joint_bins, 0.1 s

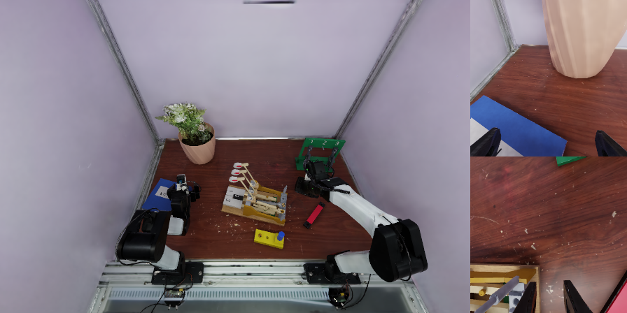R joints 15 79 53 -33 3 31, 332 -229 109, 50 7 -86, -26 -94 -22, 25. L joints -3 87 13 58 -14 1, 358 325 95, 94 19 -28, 17 -98 -9, 86. Camera -123 67 884, 64 1 -77, 0 -100 -1

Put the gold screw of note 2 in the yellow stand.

139 138 143 106 126 149 53 128 128 128 128 128 128 255
